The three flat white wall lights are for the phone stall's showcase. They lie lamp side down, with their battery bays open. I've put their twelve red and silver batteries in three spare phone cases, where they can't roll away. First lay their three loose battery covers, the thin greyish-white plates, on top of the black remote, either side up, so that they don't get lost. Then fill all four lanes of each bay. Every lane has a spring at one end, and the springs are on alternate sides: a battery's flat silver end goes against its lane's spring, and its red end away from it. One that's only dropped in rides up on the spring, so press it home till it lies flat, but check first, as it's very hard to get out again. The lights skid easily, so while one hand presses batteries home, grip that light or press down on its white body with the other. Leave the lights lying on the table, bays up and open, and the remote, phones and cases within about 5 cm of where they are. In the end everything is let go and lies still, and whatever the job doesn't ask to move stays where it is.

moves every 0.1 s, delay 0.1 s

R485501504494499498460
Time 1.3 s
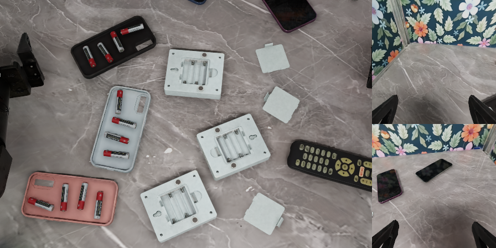C569 R581656345503541591599510492095 L417654349487520597599506512096

R471502507488497497460
R470499509488497497460
R471494513488498496477
R471498511485500495486
R469501510484500495500
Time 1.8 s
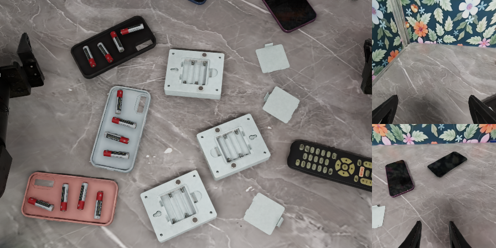C569 R570657348499552585600506498034 L417654349487520597599506512096

R465504509481498495500
R467509506479499495500
R470509505480499495500
R468508505480498495500
R467508504479498495500
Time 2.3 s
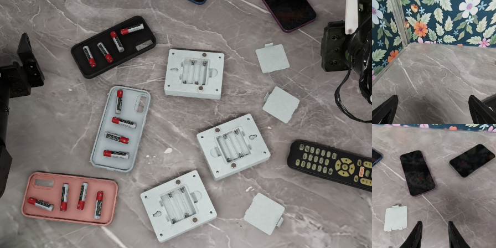C569 R553657354496569573600501504033 L417654349487520597599506512096

R468506504480498496500
R466506503480497496500
R466508501478496495500
R469509500479496496500
R473516497479495497500
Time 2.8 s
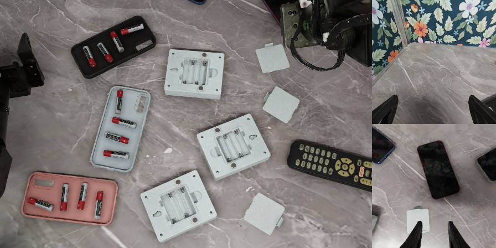C569 R538659360495583556599498511033 L417654349487520597599506512096

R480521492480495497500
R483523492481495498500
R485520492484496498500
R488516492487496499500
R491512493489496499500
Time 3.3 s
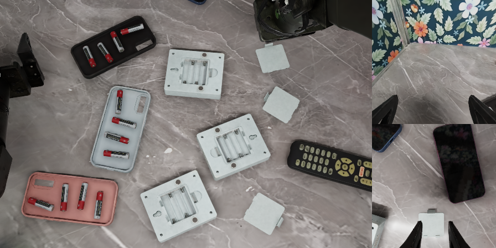C569 R531667361496592539599498516033 L417654349487520597599506512096

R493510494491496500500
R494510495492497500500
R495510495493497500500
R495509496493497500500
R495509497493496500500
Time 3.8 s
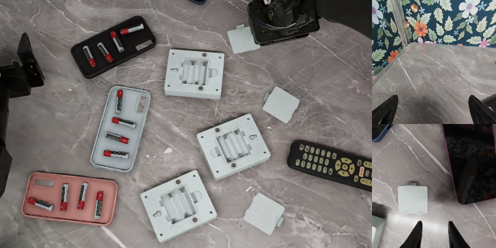C569 R529671361495595532598499518033 L417654349487520597599506512096

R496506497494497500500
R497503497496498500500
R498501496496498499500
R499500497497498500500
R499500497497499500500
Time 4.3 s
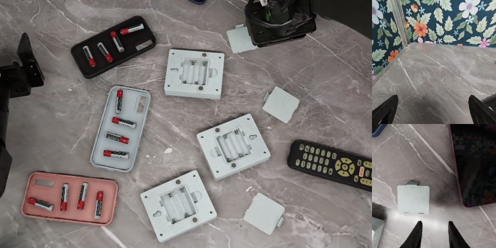C569 R528673361494596529598500520033 L417654349487520597599506512096

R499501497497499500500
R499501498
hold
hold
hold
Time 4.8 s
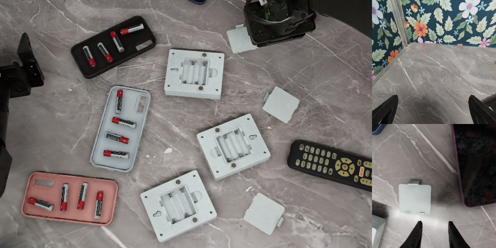C569 R528673360494596527598500521033 L417654349487520597599506512096

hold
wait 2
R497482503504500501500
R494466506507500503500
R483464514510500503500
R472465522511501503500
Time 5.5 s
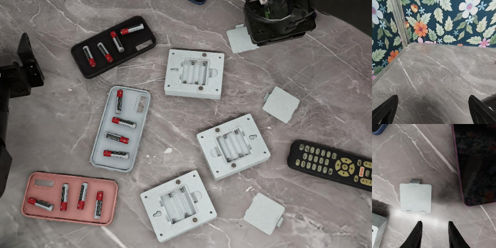C569 R527672361494596527598501521033 L417654349487520597599506512096

R468470524511501503500
R475494519509502502500
R488520509505503499500
R496531506503504498500
R497528506504504499500
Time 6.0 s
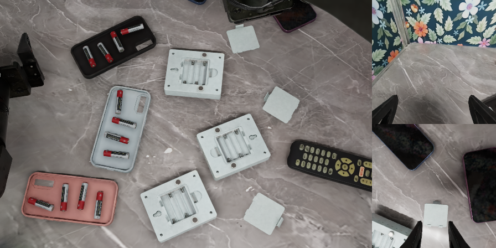C569 R517665368489592537597502523033 L417654349487520597599506512096

R496521507505504500500
R496515507506503500500
R497512506505503501500
R498513504505503500500
R498514503504503500500
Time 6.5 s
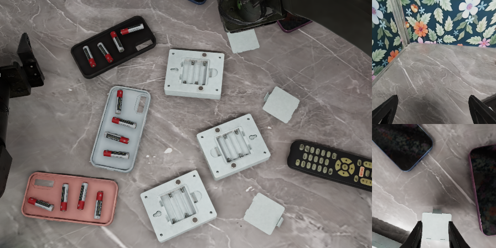C569 R516672369490591540598501522033 L417654349487520597599506512096

R498514503504502500500
R498514503503502500500
R499511502503502500500
R499508502503502500500
R500506501502502499500
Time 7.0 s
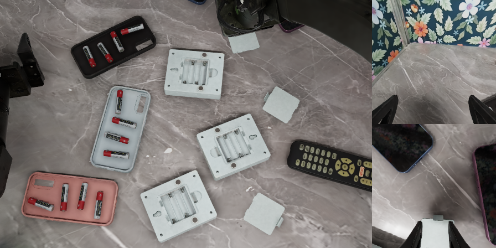C569 R515675370489591541598501522033 L417654349487520597599506512096

R500504500502502499500
R500504500502502499500
R500504500502502500500
R500504500
R501502500
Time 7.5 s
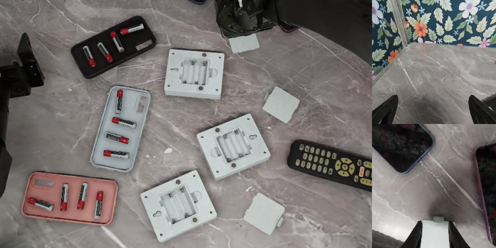C569 R515676370490590542598501521033 L417654349487520597599506512096

hold
hold
hold
hold
hold
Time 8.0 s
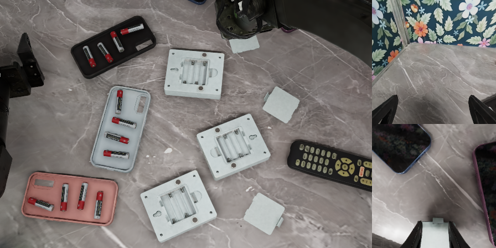C569 R516677370491590543598501520033 L417654349487520597599506512096

R501505498499500499500
R501510497498500498500
R502515496497500498500
R503520494495500497500
R503522493494500497500
R504521492494500497500
R503516493495500497474
R503516493495500497474
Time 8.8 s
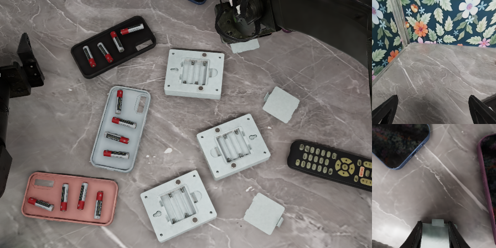C569 R516680370492591542598500520027 L417654349487520597599506512096

R504516492494500497488
R504516492494499497500
R504516492494499497500
R504516492494499497500
R504515492495499497504
R504515492495499497500
R502498495498499499500
R501481498501499501500
R505459490500492500500
R509438483498485499500
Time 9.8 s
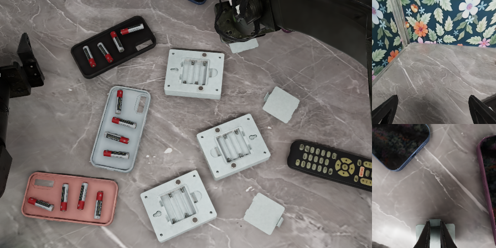C569 R516680370492591541598499520013 L417654349487520597599506512096

R515434473498480499500
R517433470501479501500
R521442468502479502500
R525463463500481501500
R525477462500481501500
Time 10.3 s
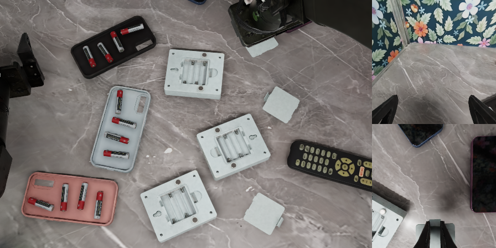C569 R520665358487593535592497539013 L417654349487520597599506512096

R524483460500482502500
R516481473502485503500
R514477477505486505500
R514477476506485505500
R519481468505483505500
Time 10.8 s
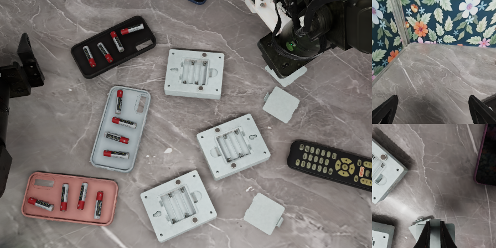C569 R529665342484595527583498555013 L417654349487520597599506512096

R513480478505486505500
R512480479506486505500
R513482476505485505500
R518485467504483505500
R514484475504486505500
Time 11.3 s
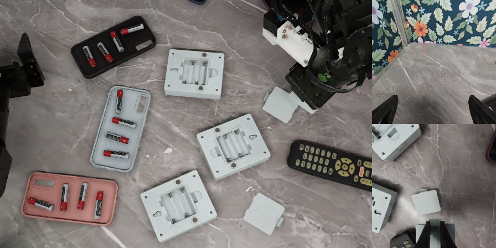C569 R537664329479595524574499567013 L417654349487520597599506512096

R514485473504486505500
R514488469503485505500
R519490461503483505500
R514489470503486505500
R513491470503484505500
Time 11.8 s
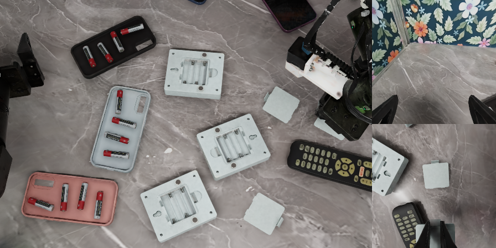C569 R544663316474594522563499577013 L417654349487520597599506512096

R513495467502483505500
R517499462501482505500
R513506467502482505500
R506511475502483506500
R501514482502484506500
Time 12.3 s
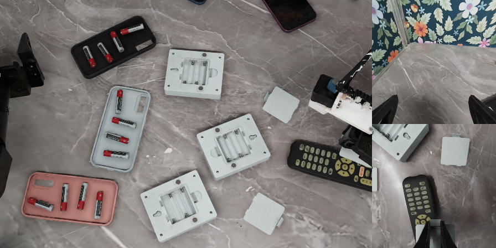C569 R552665304470594517550500586013 L417654349487520597599506512096

R499511489504487506500
R497506497506489506500
R496505499505491506500
R496503501505493506500
R496503500504494505500
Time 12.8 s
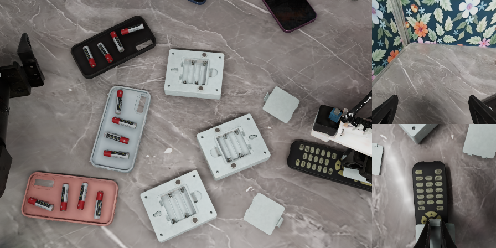C569 R553672298466593513539501592013 L417654349487520597599506512096

R497504499503495505500
R496504499502495505500
R497504499502496505500
R496500500502496505500
R496498499502497505500
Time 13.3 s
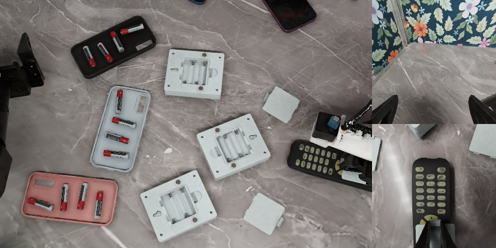C569 R553675298465593513535500594013 L417654349487520597599506512096

R497498498501498504500
R497498497501499504500
R497498497501499504500
R497498497501499504500
R498498497
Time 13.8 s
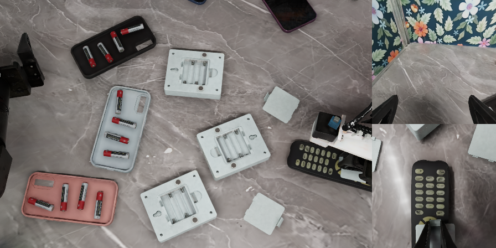C569 R553675298463592514533499594013 L417654349487520597599506512096

R498498497
R499498498
R500498499
hold
hold
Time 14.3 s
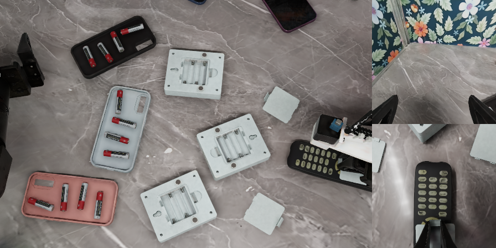C569 R552675298461591514533499595013 L417654349487520597599506512096

hold
hold
hold
hold
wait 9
R499499501500500500517
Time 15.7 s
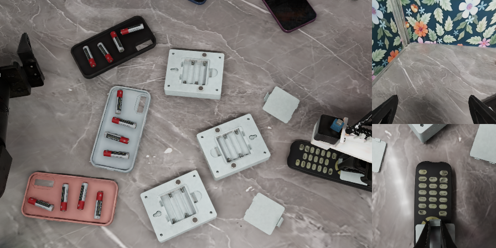C569 R553674298461591514533499595013 L417654349487520597599506512096

R499499501500500500517
R499499501500500500511
hold
R497486505505500499500
R494473508509500499500
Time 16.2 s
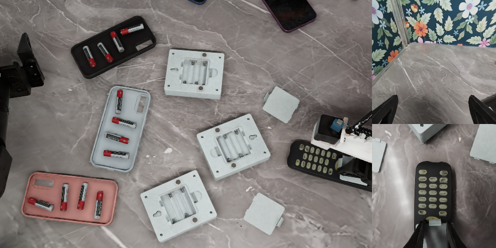C569 R552674298461591514533499595028 L417654349487520597599506512096

R487468518506503496538
R481472524499506492538
R480483525493509489520
R482496526490511487500
R484504527490513486500
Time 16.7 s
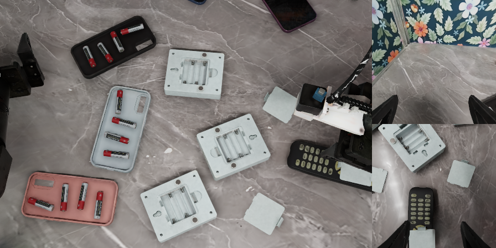C569 R544662306463591519533494594066 L417654349487520597599506512096

R482508530491513485500
R489508523494511488500
R489508523495511488500
R487510525495511487500
R481511529495510486500
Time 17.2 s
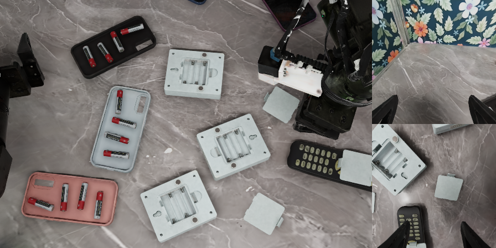C569 R536663318476596512542499591066 L417654349487520597599506512096

R485520525495510486500
R494525516495510487500
R500527509496509488500
R501524506497507489500
R500520506498505491500
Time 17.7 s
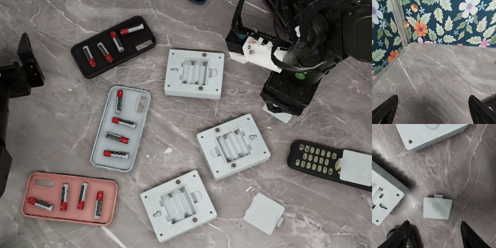C569 R529669327487599507550500587066 L417654349487520597599506512096

R500517505499504492500
R501516504500503493500
R502516502500503493500
R501515503500502493500
R501516504500502493500
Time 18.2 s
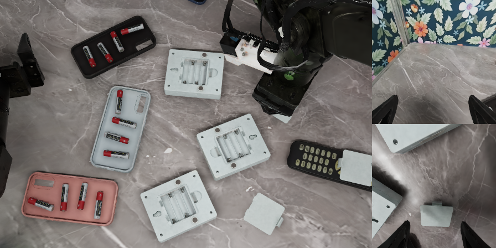C569 R528674328492600505554500584066 L417654349487520597599506512096

R501515504500502494500
R502512503500501495500
R502509503501501495500
R501507503501500496500
R501507503502500496500
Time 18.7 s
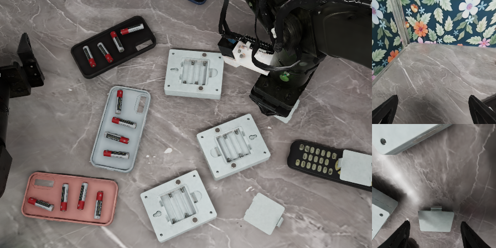C569 R528676329494600504555500584066 L417654349487520597599506512096

R501508502501500496500
R502508502501500496500
R502507501501500496500
R501504502
R500501502
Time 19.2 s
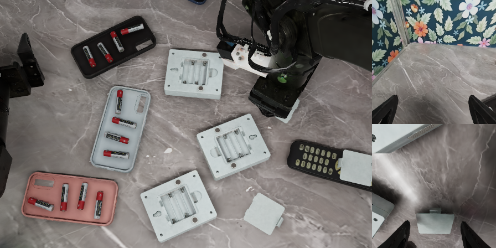C569 R529678329498600504555498584066 L417654349487520597599506512096

hold
hold
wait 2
R501506498498500500500
R502512496496500499500
R503516495495500498500
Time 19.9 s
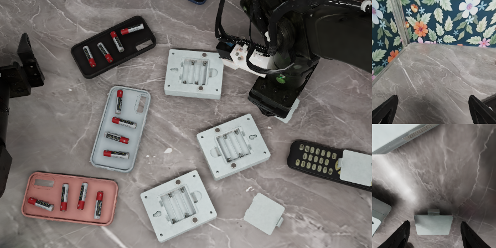C569 R529679329499600505555497583066 L417654349487520597599506512096

R503516494495500498500
R502513495496500498500
R503513495496500498500
R503512495496500498476
R503512494496500498476
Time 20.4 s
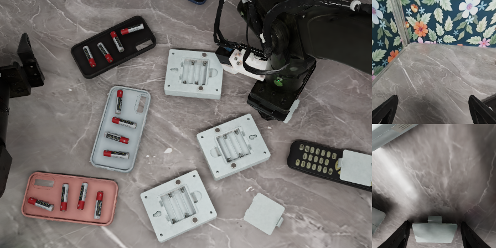C569 R529682328501600502555498584060 L417654349487520597599506512096

R504512494496500499487
R504512494497500498492
R504512494497500498492
R504512494497500498492
R504512494497500498490
R504511494497500499490
R502496498501500501490
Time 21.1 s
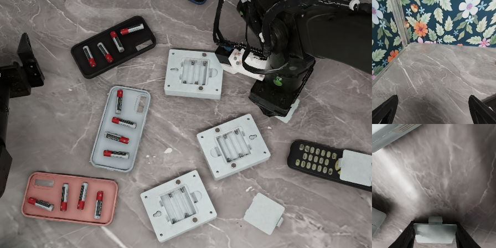C569 R529682328501600501555499584050 L417654349487520597599506512096

R499480501505500503490
R504460493504496503490
R508440484503493502490
R515442471501491501490
R519454460499489500490
R522471454497489498490
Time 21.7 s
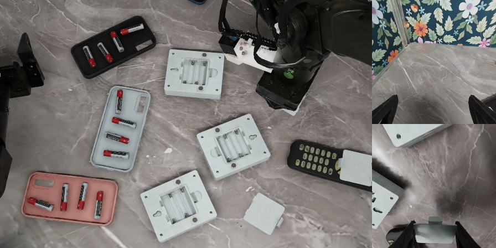C569 R530668327497600507552495585050 L417654349487520597599506512096

R525491447495489497490
R525501447495490497490
R523504453496490498490
R516510465498491499490
R511515476499492500490
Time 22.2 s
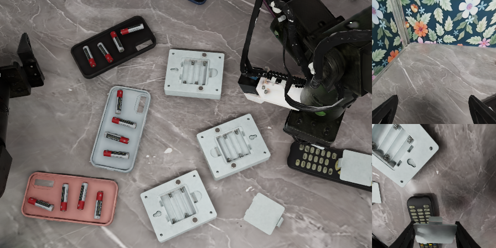C569 R538666309500600503543498590050 L417654349487520597599506512096

R508519482500493500490
R506517487500494501490
R503512492501494502490
R501508495502495502490
R501507495502496502490
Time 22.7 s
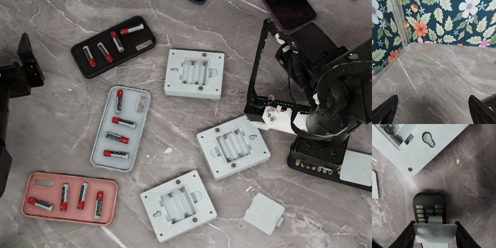C569 R540673303501600501537499593050 L417654349487520597599506512096

R502507494501496502490
R503508494500496501490
R502507494500496501490
R503507493500497501490
R503506493499497500490
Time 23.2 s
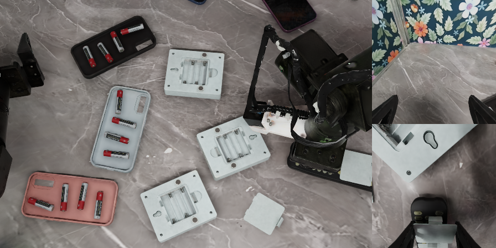C569 R540676303500600502535498594050 L417654349487520597599506512096

R503504493
R503502494
R503502493
R503502493
R503501494
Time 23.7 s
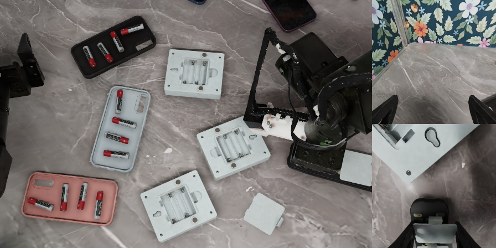C569 R540677302500600502534498594050 L417654349487520597599506512096

R501500496
R500499498
R500498498
R500498499
hold
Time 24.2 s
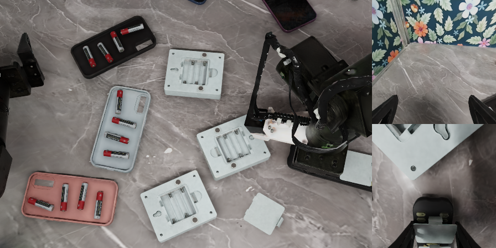C569 R541677301500600502533498595050 L417654349487520597599506512096

hold
hold
hold
R500500499500500501516
R500500499500500501516
R500500499500500500513
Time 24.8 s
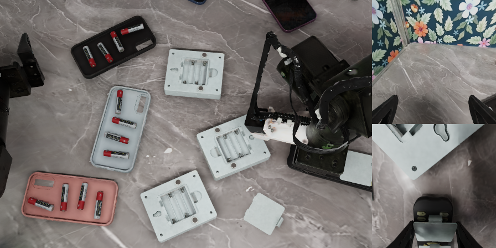C569 R541677301500600502532498595058 L417654349487520597599506512096

hold
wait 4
R498486499504501503500
R495472498507503505500
R489469486506505505467
R485474473502508503467
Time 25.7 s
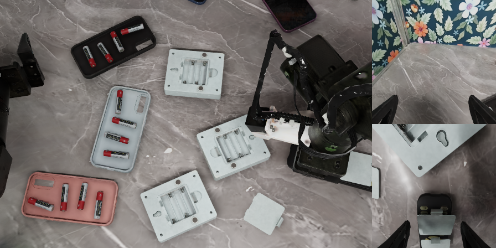C569 R539672301496600507532495594058 L417654349487520597599506512096

R483484464498511501482
R483494461496513500500
R483500462497515500500
R483504463497516500500
R490504476498514500500
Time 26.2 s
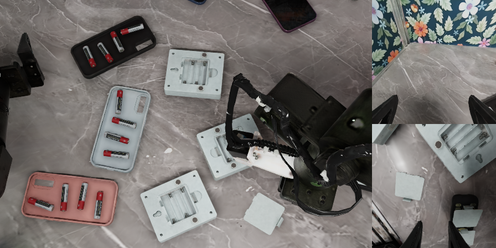C569 R530666286494600507537496593033 L417654349487520597599506512096

R492510485499514500500
R493515490500513501500
R492518490500511501500
R489517492500509501500
R489516498501509502500
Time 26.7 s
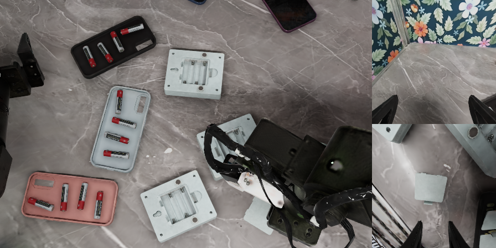C569 R528670278496600504547498588033 L417654349487520597599506512096

R491515501501508502500
R493514502501506502500
R493513502501505502500
R493513502501504501500
R494513501501504501500
